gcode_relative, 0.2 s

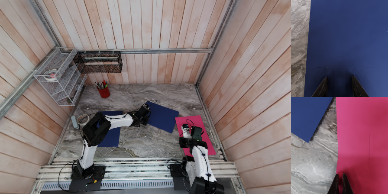R 179 -315 16, 45 13 -88, 7 -99 -11, 8. L 366 -49 16, 53 -25 -81, -44 -90 -1, 40. Camera -135 -60 890, 64 0 -77, -2 -100 -1

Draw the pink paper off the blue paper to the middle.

T1 G91 G1 X0.0 Y0.0 Z0.0 A-0.1 B0.0 C-0.1 S0.0
T2 G91 G1 X-0.2 Y0.2 Z4.4 A0.0 B0.0 C0.0 S39.8
